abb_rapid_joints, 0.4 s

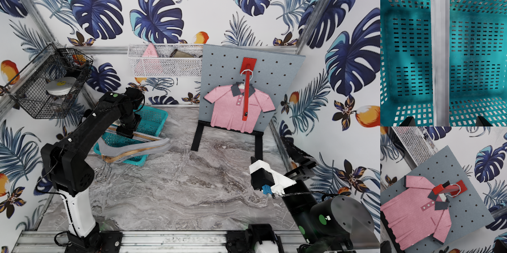R joints 2 22 61 -38 -13 -56, 165 -262 423, 97 25 2, 12 -55 83, 93. L joints -19 116 115 -78 -15 -93, 418 210 178, 25 19 -95, 94 -27 19, 53. Camera -55 -61 798, 63 0 -78, 0 -100 0
T_ROB_R: MoveAbsJ [1.7,21.6,61.2,-37.9,-12.8,-56.0], vmax, fine, tool0;
T_ROB_R: g_MoveTo 93.0;
T_ROB_L: MoveAbsJ [-19.0,116.1,115.0,-78.2,-14.9,-92.7], vmax, fine, tool0;
T_ROB_L: g_MoveTo 53.4;

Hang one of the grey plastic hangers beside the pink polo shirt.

T_ROB_L: MoveAbsJ [-19.0,116.1,114.9,-78.3,-14.9,-92.7], vmax, fine, tool0;
T_ROB_L: g_MoveTo 0.0;
